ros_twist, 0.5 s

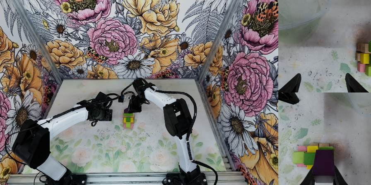R 383 -9 95, 0 52 -86, 100 0 0, 29. L 331 148 107, 41 0 -91, 0 -100 0, 78. Camera -139 -58 884, 65 -1 -76, -1 -100 0

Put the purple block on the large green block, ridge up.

right_twist: {linear: {x: -0.001, y: 0.000, z: 0.000}, angular: {x: 0.00, y: 0.00, z: 0.00}}
right_gripper: {position: 0.000}
left_twist: {linear: {x: 0.000, y: 0.000, z: 0.000}, angular: {x: 0.00, y: 0.00, z: 0.00}}
left_gripper: {position: 0.079}
